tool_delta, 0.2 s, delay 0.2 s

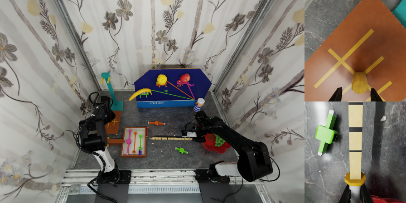R 296 827 336, -18 98 0, 0 0 100, 14. L -324 838 481, -18 97 16, 71 2 70, 42. Camera 912, 1 78 63, 100 -1 0

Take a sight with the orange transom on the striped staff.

R500500500500500500486 L468514448494502534501
